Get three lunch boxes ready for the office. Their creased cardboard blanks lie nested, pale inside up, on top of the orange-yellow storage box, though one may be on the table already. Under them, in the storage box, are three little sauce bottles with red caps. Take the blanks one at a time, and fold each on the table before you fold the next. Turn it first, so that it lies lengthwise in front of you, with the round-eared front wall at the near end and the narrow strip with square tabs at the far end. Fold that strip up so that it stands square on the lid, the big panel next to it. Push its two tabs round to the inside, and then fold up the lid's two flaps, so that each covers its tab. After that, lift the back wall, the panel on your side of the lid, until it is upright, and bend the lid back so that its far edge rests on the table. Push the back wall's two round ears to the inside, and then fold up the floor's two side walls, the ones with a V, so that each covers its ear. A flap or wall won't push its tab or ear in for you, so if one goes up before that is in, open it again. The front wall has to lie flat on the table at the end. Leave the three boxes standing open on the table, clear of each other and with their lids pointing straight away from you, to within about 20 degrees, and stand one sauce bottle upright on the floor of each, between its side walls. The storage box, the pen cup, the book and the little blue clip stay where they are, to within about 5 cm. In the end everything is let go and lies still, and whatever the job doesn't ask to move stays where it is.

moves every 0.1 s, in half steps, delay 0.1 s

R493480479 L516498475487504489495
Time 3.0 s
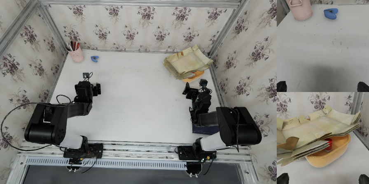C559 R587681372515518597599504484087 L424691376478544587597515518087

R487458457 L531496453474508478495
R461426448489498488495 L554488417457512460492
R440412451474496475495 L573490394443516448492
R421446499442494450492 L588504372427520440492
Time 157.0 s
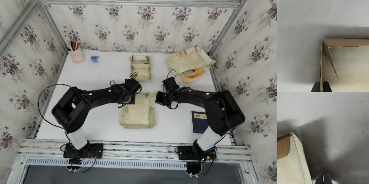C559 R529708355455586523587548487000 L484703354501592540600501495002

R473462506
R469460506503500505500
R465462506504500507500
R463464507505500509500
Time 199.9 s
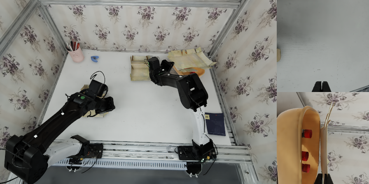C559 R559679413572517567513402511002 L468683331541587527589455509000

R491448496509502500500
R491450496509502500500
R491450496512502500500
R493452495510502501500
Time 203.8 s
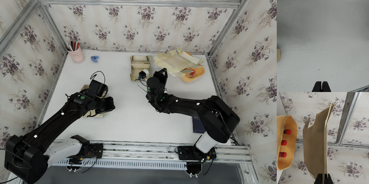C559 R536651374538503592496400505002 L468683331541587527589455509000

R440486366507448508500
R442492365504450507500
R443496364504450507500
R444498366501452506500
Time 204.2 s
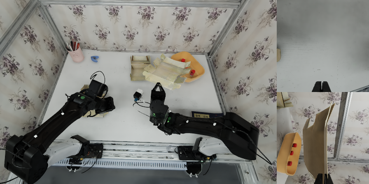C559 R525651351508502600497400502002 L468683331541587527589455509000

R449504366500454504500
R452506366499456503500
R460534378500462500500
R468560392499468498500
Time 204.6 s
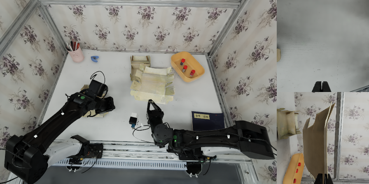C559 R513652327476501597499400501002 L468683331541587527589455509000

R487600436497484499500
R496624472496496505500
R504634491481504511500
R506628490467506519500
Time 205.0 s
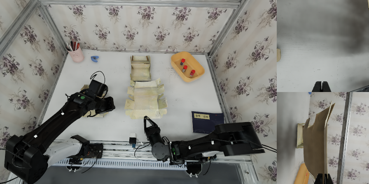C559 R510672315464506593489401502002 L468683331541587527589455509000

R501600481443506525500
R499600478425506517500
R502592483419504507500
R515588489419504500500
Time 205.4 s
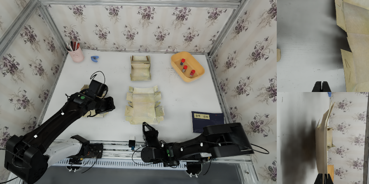C559 R508687313463525589500404527002 L468683331541587527589455509000

R523578496430504494500
R519564496441502494500
R508542493454500496500
R501526495465500499500
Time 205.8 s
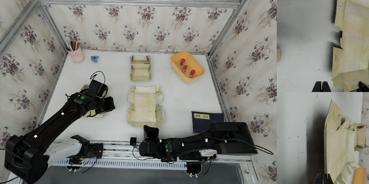C559 R511699313465554577500418557002 L468683331541587527589455509000

R497510495479500500500
R496500498487500501500
R496494498493498499500
R497492499
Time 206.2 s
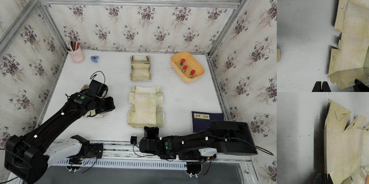C559 R511702312466562571501425566002 L468683331541587527589455509000

R497492499
R499492498
R500494500
R501494502
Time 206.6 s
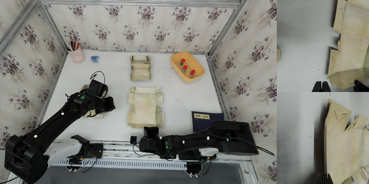C559 R510702312465563569500426567002 L468683331541587527589455509000

R500496504
R501496502
R499498503
hold
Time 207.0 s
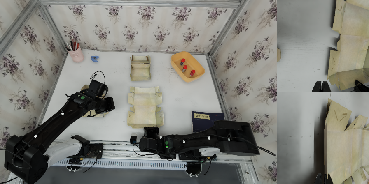C559 R510702312465564569499427568002 L468683331541587527589455509000

hold
R499498503503502501525 L519490510500498500500
R501498502503502501525 L540480521499496503500
R507488492501502502515 L570462538499490503500
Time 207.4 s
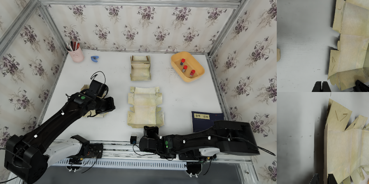C559 R510702312465564569499427568018 L469683331540587527590456508000

R511478480 L587448556502484503500
R522458458 L592464565502480503500
R532444438 L588488570499478503500
R545442502482496505500 L562520561498480504500
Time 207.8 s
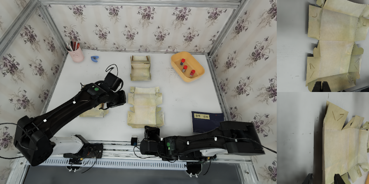C559 R511697308464563568499426568025 L484677338539588527590458508000

R561450578463492507500 L543536551500484500500
R566458633448484506506 L524530539502488499500
R551474618440462504506 L520520530505490497500
R522484591434440505507 L515512522503494498500
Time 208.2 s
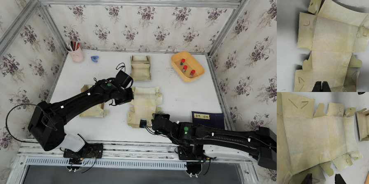C559 R523684325463569562515438577029 L491682344535589528591460514000

R501474582428432515500 L509508516503494498500
R495466576427430525505 L504508511
R499462572426434531500 L502508508
R497470568429440533505 L501510506
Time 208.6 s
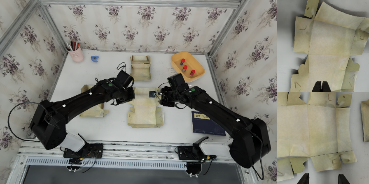C559 R530679351454583531505467594036 L492682346536588530590459514000

R497484568430446531500 L500510504
R487518537445458524500 L499510503
R478538510458470519500 L498508501
R476538479468482513500
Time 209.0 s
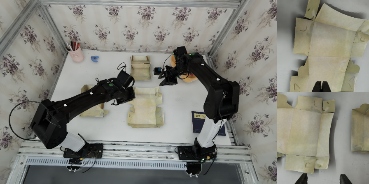C559 R532679372442582500488491599039 L492683347535588530590459515000

R473526481477488513500
R476514486484492512500
R479510484485494511500
R480508481487494510500
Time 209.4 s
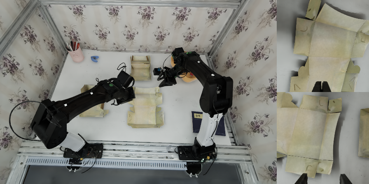C559 R531681373441581495485495599039 L492683347535588531590459516000

R481508479487496510500
R482508480487496510500
R482508480487496510500
R485510481486496508500
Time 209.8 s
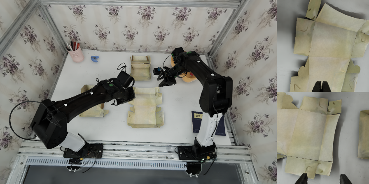C559 R530681372440580494485496599039 L492683347535588531590459516000

R488510484489496504500
R491504489495498503500
R497498495
hold
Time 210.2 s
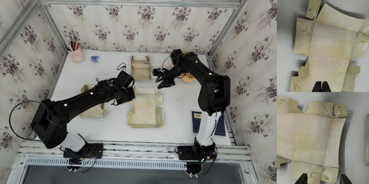C559 R528682370438578489483501599039 L492683347535588531590459516000

hold
hold
R490504506495504499500 L517514509497492499500
R477508516489508497500 L533528518495484499500
R456516527479512496500 L556548533492472498500
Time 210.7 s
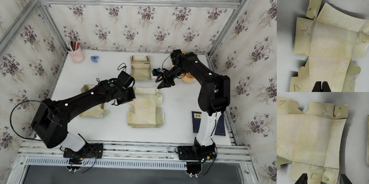C559 R528682370438577488483501599039 L493685347534589530590460517000

R442526535469516494500 L573550548494462494500
R437532536463520491500 L576554556500462491500
R438534533458524491500 L567562554503466489500
R446540526461524492500 L547554542506474490500
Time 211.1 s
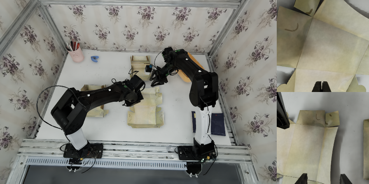C559 R518686376439577483489512599039 L502698350528592527588464532000

R454550520463522491500 L534540536506482490500
R472566507471516493500 L526520529508490491500
R485576502479512496500 L516514521508494493500
R495568499486508496500 L508516514504496495500
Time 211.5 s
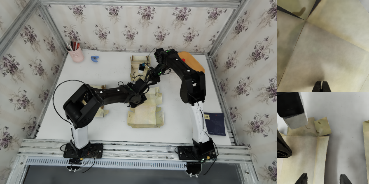C559 R511694379440576477497527596039 L507707354528591530584461538000

R497560502495506499500 L502520508
R493554504 L501514506
R492552498 L499514503
R491536496 L497514502
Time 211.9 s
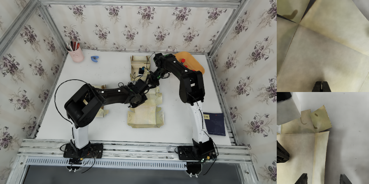C559 R511702378440576474499532595039 L508707355530590532583459538000

R492524491 L496514500
R492504491 L496514500
R494488490 L496514500
R498478488 L496514500
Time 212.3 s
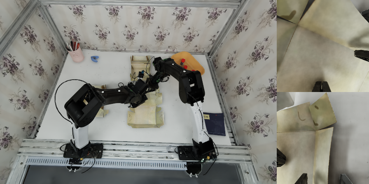C559 R511707375440575473500533594039 L508707355530589533583458538000

R499470487 L496514500
R501466493506502499495 L496514500
R502464492504502500495 L496514500
R504470491504502500492 L495514499
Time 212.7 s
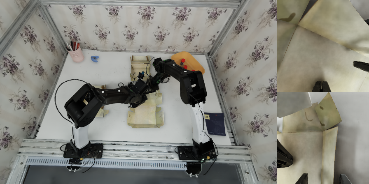C559 R511705372440575473499533594037 L509708355531589533583458538000

R504476491504502500492 L495514499
R497484495522502499492 L495514499
R488492502541502500492 L495514499
R486488508557502500492 L495514499
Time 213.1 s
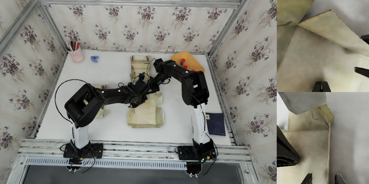C559 R512705369440576475500531595026 L509708355531589533582458538000

R486482520569502500492 L495514499
R487482526553504500492 L495514499
R490482531535504501493 L495514499
R492486530521504500500 L495514499
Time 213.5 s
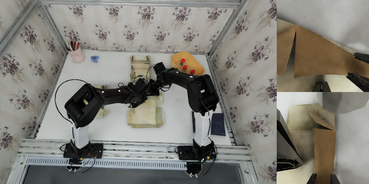C559 R511704367440580492499508600015 L509707355531589533582458538000

R497490527515504498500 L494514497
R499492523513504499495 L494514497
R500492521511504499495 L492514498
R501492518509504500495 L492514498
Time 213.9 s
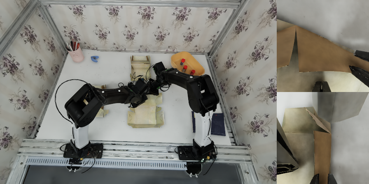C559 R510704369439579496499504600008 L509707355531589533582458538000

R500494509504502500495 L494514497
R502496503 L494514497
R501496495 L494514497
R501496495 L494514497
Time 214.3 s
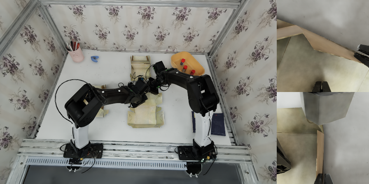C559 R510703371440580500500500600002 L509707355531589533582457538000

R501496497 L494514497
R501496497497500499506 L498486492
R501496497 L502458487
R501496497 L492424486
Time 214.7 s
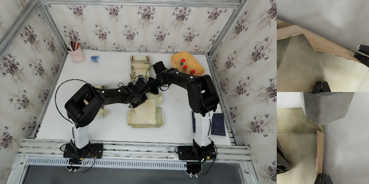C559 R510703371440580500500500600002 L509707355531589533582458538000

L481392490
L439380510506510494500
R498498504 L404384525508522486500
R498498504 L374412546508530486500
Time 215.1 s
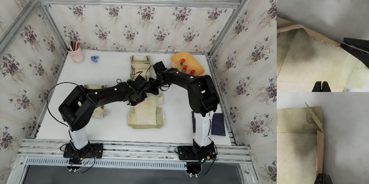C559 R510703370440580499500502600002 L505696355531590532583458537000

R498498504 L371440553505536488500
R498498504 L415476569502536492500
R498498504 L452498585503532494500
R498498504 L503516558503526494500
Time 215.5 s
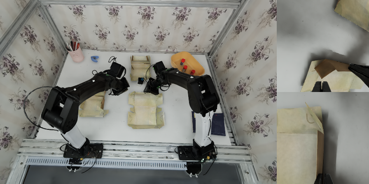C559 R510703370440580499500502600002 L482691370537588531583454532000

R498500504 L529530518504522495500
L536518486506516494500
L535506485508512493500
L525494495508508493500
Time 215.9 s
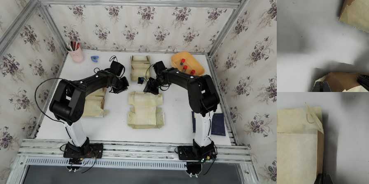C559 R510703370440580499500502600002 L484698371538588527585455527000

L516486504508506493500
L511482507506504494500
L510482506504504495500
L508484502504504495500
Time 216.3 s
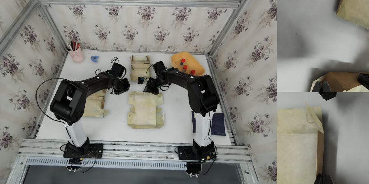C559 R510703370440580499500502600002 L486698370539588528585454525000

L508484502503504494500
L508484502504504495500
L506486503
L504486502
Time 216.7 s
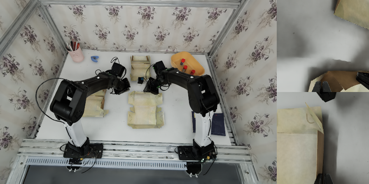C559 R510703371440580499500501600002 L486698370541587528585453525000

L504488502
L502488503
L502488503
L502488503
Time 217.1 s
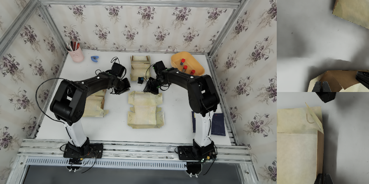C559 R510703371440580499500501600002 L486698370541587528585452524000

L502490503
L501494502
L501496502
hold
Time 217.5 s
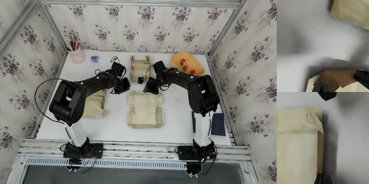C559 R510703371440580499500501600002 L487697370542586529585452523000

hold
L508514491
L515532478
L521538465
L520542459
L521528468497494499500
